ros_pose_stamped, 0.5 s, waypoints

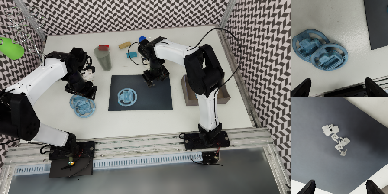R 299 -100 62, -7 -1 -100, 45 -89 -3, 72. L 226 235 112, -3 1 -100, -40 -92 0, 83. Camera -182 -31 836, 46 -1 -89, -7 -100 -2
right_pose: {position: {x: 0.2985, y: -0.1003, z: 0.0616}, orientation: {x: -0.972, y: -0.231, z: 0.035, w: 0.005}}
right_gripper: {position: 0.0721}
left_pose: {position: {x: 0.2257, y: 0.2347, z: 0.1120}, orientation: {x: -0.979, y: 0.203, z: 0.014, w: 0.001}}
left_gripper: {position: 0.0827}

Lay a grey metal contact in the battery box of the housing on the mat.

right_pose: {position: {x: 0.3119, y: -0.0940, z: 0.0586}, orientation: {x: -0.985, y: -0.171, z: 0.011, w: -0.004}}
right_gripper: {position: 0.0731}
left_pose: {position: {x: 0.2081, y: 0.2896, z: 0.1343}, orientation: {x: -1.000, y: 0.002, z: 0.004, w: -0.002}}
left_gripper: {position: 0.0832}
